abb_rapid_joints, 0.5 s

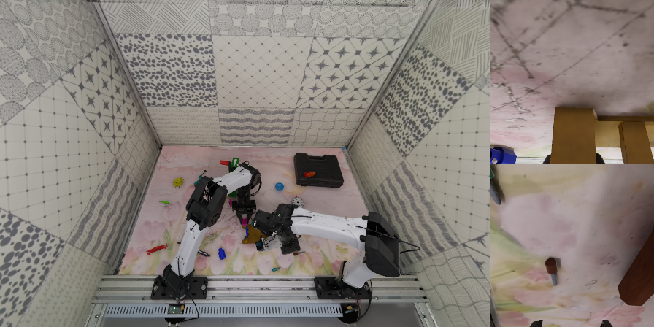R joints 63 95 69 -77 11 -36, 134 -108 98, 5 -28 -96, 98 18 0, 33. L joints -36 131 103 -85 17 -35, 250 66 41, -50 -2 -87, 5 -100 -1, 24. Camera -116 76 888, 64 -1 -77, 0 -100 2
T_ROB_R: MoveAbsJ [63.3,95.3,68.9,-76.8,10.7,-36.3], vmax, fine, tool0;
T_ROB_R: g_MoveTo 33.0;
T_ROB_L: MoveAbsJ [-35.6,131.5,102.9,-85.5,16.9,-34.9], vmax, fine, tool0;
T_ROB_L: g_MoveTo 24.1;

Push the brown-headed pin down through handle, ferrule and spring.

T_ROB_R: MoveAbsJ [67.2,96.6,65.1,-77.0,13.7,-32.2], vmax, fine, tool0;
T_ROB_L: g_MoveTo 0.0;
